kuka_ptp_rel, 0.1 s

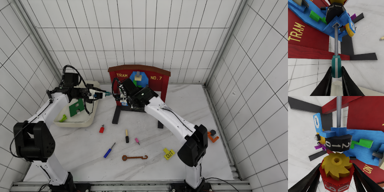R joints 45 108 113 -62 32 -49, 388 -45 259, 70 -6 -71, 71 -8 70, 70. L joints -2 103 88 -34 48 95, 451 167 226, 42 -75 -50, -70 8 -71, 22. Camera -120 -62 880, 64 0 -76, 0 -100 0

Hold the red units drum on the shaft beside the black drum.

R: PTP_REL {A1 -0.23, A2 0.14, A3 -0.14, A4 0.37, A5 -0.13, A6 -0.21}
R: GRIP(28.3)
L: GRIP(0.0)
